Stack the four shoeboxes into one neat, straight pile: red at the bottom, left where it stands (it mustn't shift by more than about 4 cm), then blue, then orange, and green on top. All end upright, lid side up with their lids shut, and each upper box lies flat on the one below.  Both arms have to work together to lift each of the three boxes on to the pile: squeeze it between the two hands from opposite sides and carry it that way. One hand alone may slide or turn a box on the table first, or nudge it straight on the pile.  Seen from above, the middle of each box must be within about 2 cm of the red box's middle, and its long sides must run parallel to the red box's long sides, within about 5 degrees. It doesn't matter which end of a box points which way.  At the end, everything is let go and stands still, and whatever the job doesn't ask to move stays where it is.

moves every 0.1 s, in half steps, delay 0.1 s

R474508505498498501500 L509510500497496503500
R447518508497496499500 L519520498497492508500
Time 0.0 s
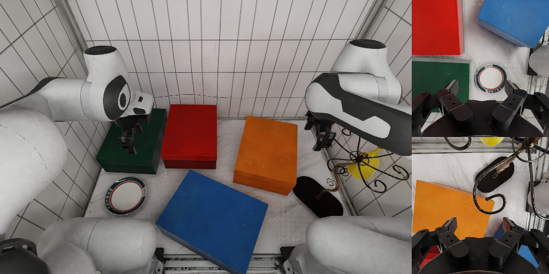C551 R585644361501600500500500400085e586560242 L436646360499600498497498400085e435560244

R420528511496494500500 L531532497495486513500
R400538516492494501500 L540544496494484516500
R394546518489496500500 L542554497494482516500
R418540517490498502500 L532548499495488513500
R420540518489496500500 L536552497496486515500
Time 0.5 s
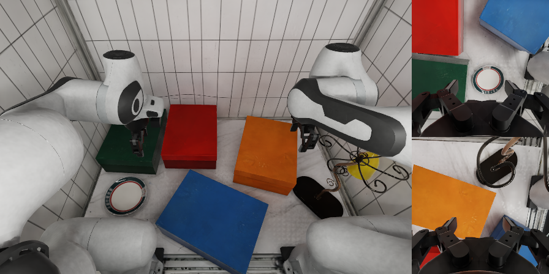C551 R573647361502600499505499400085e586558246 L441650359493600497506497400085e437560245

R419540519488494503500 L542554492497482517500
R408544519486492504500 L552560488498478521500
R424536516488494503500 L542550490498484516500
R431540511487490501491 L549552483501482517494
R438542508486488502491 L555554476504480518494
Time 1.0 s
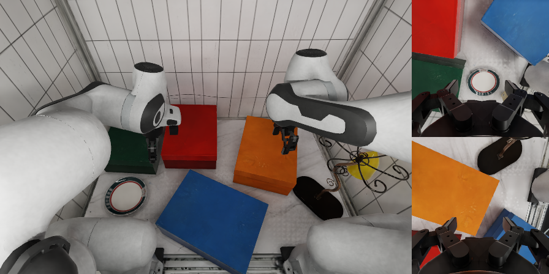C551 R560653363503600494512494401084e585555255 L449657357483598495517498402085e440558248

R438544503486484502493 L563560470507476521495
R453544497485480505494 L571562462510476522500
R468542492483476505494 L574560454512476521500
R484540488484474507493 L576558449513476518500
R490530493487480506500 L554544463509484511500
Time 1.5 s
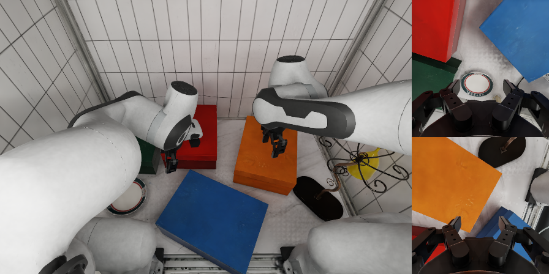C551 R554659362504599487523486404070e584553263 L460665351470595498531507405079e443559248

R497526488486480508491 L554542459510484509491
R502528484485478506492 L556542453514480507491
R507530477482474508493 L564546443517478510491
R504528479484480507500 L552540451513484510500
R496532476484478507492 L552538444514484507494
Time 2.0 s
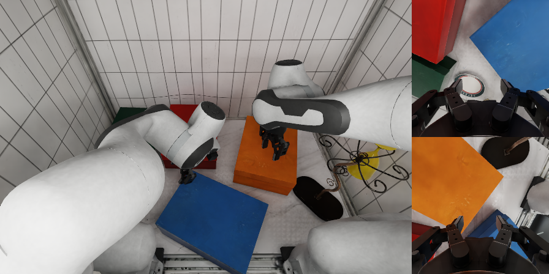C551 R555663360504598482536481409061e584553266 L471670344462593503541520411070e445560246

R489534474483476505492 L551538438516482506495
R483538472481474506493 L554538430518478505495
R485534476483480505500 L542532442513484505500
R474536481483480505491 L540530437515484504494
R463536481481480506491 L538526428516482502494
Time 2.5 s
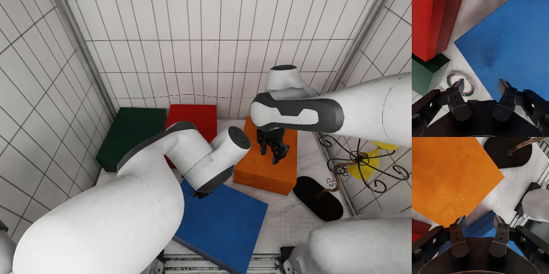C551 R554667357505597476548476416052e584552270 L481675334457590509548531418064e445561243

R453538483478476505492 L541526419518478501495
R456530489483482505500 L529520432514484502500
R443532495480482504491 L524514430516484502494
R430532496480482504492 L521508425515482500494
R417536495478478505493 L526506414519480498495
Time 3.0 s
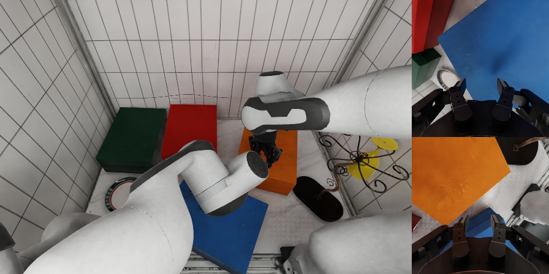C551 R548671355507595470558471424039e582552277 L489680321456589513556538426055e444563239

R430530496480482504500 L518502431515484500500
R426534496477482503493 L511500427517484499496
R422536497476480504493 L507500422517480495500
R413540497476478506494 L507502412518478492500
R427534497478484505500 L502500429515484494500
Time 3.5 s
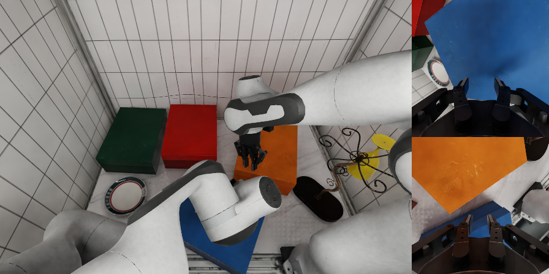C551 R536676354510592463567466434029e578553289 L494681307456589515564543437048e438566233

R426538496478482505500 L488500429514484492500
R430538494476482506500 L477500429513480490500
R430536494477482508500 L473502429512478488500
R434534494479484507500 L472502436512480488500
R452526495483488505500 L476500460509488491500e433554453
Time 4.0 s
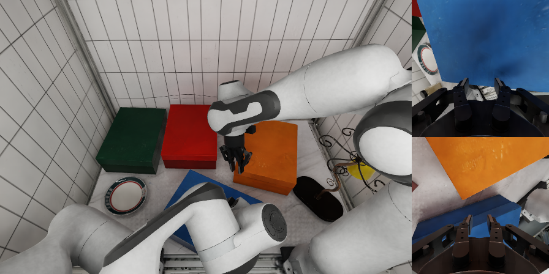C551 R525682353512589456575462445029e573556300 L494682292460590516573543447048e427572226

R461522495485490505500 L476500471508490492500e438552459
R467518495485490505500 L475500478506488493500
R469516494486492504500 L474502476504488494500
R469514494486492504500 L476502476504490494500
R471514493489494505500 L477502477503492492500
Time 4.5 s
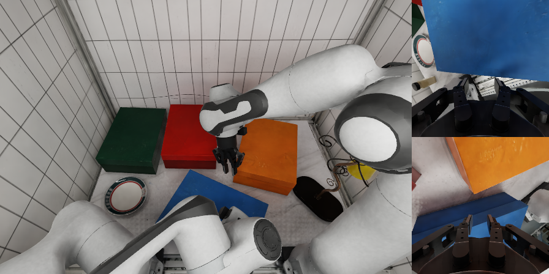C551 R519685353514587452578461452029e570559307 L491681286462591517578541452048e418578222

R473514492489494505500 L480502478503492492500
R474514492489494505500 L479500481501492493500
R474514492488494503500 L479500483501492493500e454542481
R477512493488494503500 L482500484499492494500e461542480
R480510494490496502500 L485500491500492496500
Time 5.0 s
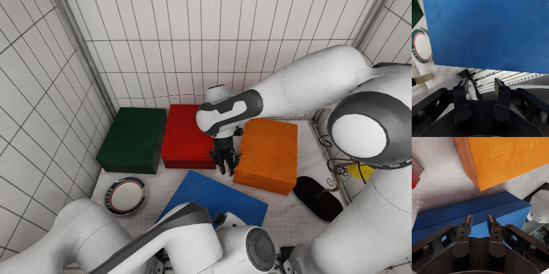C551 R516686353514586450580461455029e568560309 L489682282465592517580539455048e412581220

R484508494492498501500 L488500497501494497500
R489508494492498501500 L488502499
R490506493492498501500 L490504498
R490506493492498501500 L489504496
R489506496495500502500 L490504498
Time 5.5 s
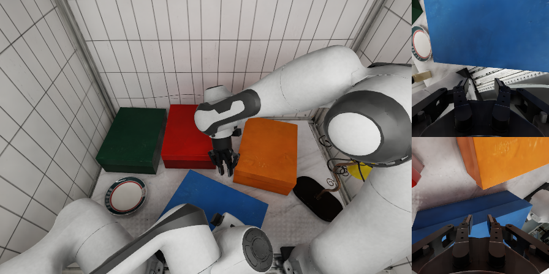C551 R515687353514585449581460457029e567561311 L489681281465592516582538457048e410583219

R492506497 L494502501
R496504500
hold
hold
R503496501
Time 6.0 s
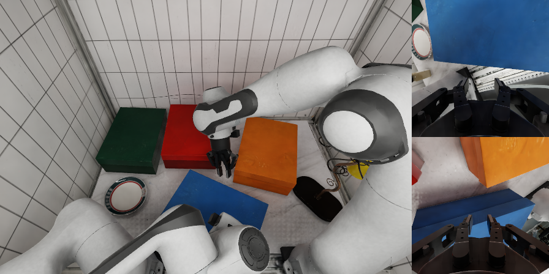C551 R514688352514584447581460458029e567562313 L488682281466593516582538458048e408585218

R502496499
R502496499
R504498498
R504498498
R504498498
R504498498
R504498498
R504498498
R502498499
R502498499
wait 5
R503500497
R505530491499500498495 L497520499
R508560488499500498495 L495542502499500498500
R506564489499500498495 L495544502
